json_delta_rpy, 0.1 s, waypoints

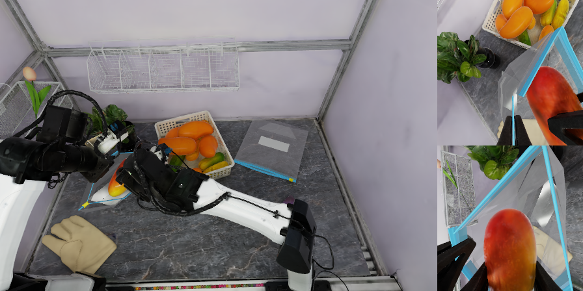R 248 185 300, 49 72 -48, -15 -48 -87, 48. L 277 231 338, 56 -12 -82, -63 -70 -33, 1. Camera -121 -60 875, 63 -1 -77, -3 -100 -1

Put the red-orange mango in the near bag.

{"right": {"position": {"x": 5.6, "y": 19.7, "z": -21.9}, "rotation": {"roll": 4.0, "pitch": -0.2, "yaw": -1.3}, "grip": 0.49}, "left": {"position": {"x": -0.2, "y": 0.1, "z": 0.3}, "rotation": {"roll": 0.2, "pitch": -0.3, "yaw": 0.2}, "grip": 0.00}}
